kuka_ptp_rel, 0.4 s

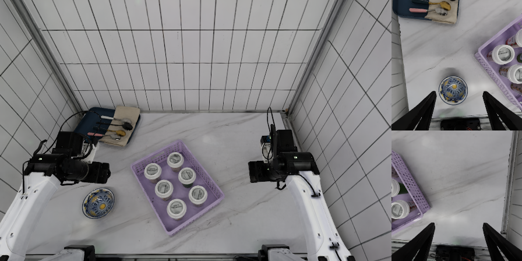R joints 1 68 69 -67 -1 -3, 260 -298 199, 40 3 -92, 7 -100 -1, 85. L joints -2 68 66 -64 1 3, 266 293 192, 40 -4 -91, -9 -100 0, 85. Camera -116 -62 889, 64 0 -77, 0 -100 0

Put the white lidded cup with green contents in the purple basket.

R: PTP_REL {A1 0.24, A2 -0.12, A3 -0.04, A4 0.07, A5 0.08, A6 0.15}
R: GRIP(85.9)
L: GRIP(85.7)
